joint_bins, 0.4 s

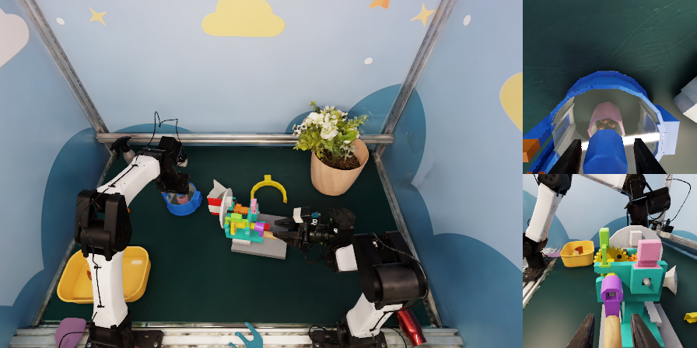R joints 6 96 23 67 -75 -5, 279 -117 154, 16 99 -3, 99 -16 -2, 36. L joints -9 125 105 -55 0 -1, 477 230 75, 25 -4 -97, -14 -99 0, 49. Camera -117 -63 898, 63 0 -77, 0 -100 0

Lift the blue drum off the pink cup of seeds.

128 128 128 128 128 128 90 128 127 127 129 128 129 19
